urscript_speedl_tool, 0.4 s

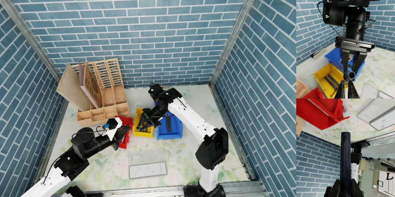R -50 651 329, -69 66 -30, 56 22 -80, 14. L -102 591 297, 78 20 60, 60 5 -80, 4. Camera 888, -2 79 62, 100 2 0

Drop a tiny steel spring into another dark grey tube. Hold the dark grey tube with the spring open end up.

speedl(in_tool([-0.015, -0.001, -0.008, 0.04, -0.16, 0.20]), a=5) # right
rq_move(255) # right
speedl(in_tool([-0.017, -0.009, 0.025, 0.08, 0.08, -0.09]), a=5) # left
rq_move(252) # left
